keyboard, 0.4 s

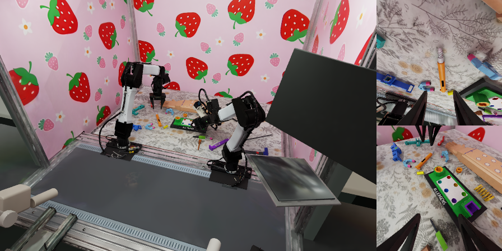R 52 777 1131, -54 59 60, 74 0 67, 71. L -201 787 1327, -7 98 -18, 98 10 18, 47. Camera 872, 0 58 82, 100 0 0

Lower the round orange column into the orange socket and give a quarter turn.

R> r1 x1 L> a4 f11 w12 k2 q2
